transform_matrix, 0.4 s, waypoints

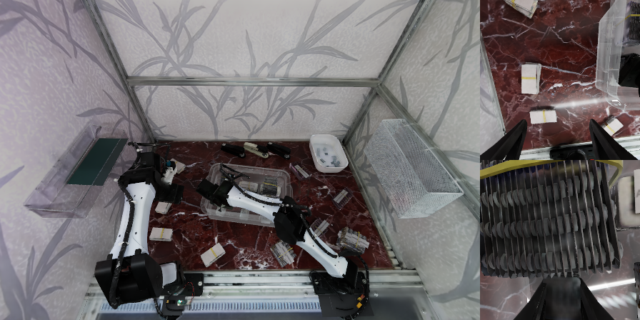R 338 139 29, 48 -1 -88, -25 -96 -13, 33. L 267 334 188, 30 -4 -95, -14 -99 0, 79. Camera -120 76 883, 63 -1 -77, -1 -100 1
right matrix: 0.841 -0.254 0.478 0.338 -0.283 -0.959 -0.012 0.139 0.461 -0.125 -0.878 0.029; gripper: 0.033
left matrix: 0.943 -0.139 0.304 0.267 -0.133 -0.990 -0.041 0.334 0.306 -0.001 -0.952 0.188; gripper: 0.079

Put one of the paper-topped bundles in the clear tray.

right matrix: 0.853 -0.214 0.475 0.337 -0.241 -0.970 -0.005 0.130 0.462 -0.110 -0.880 0.062; gripper: 0.023
left matrix: 0.915 -0.148 0.376 0.300 -0.147 -0.989 -0.031 0.363 0.376 -0.027 -0.926 0.163; gripper: 0.075
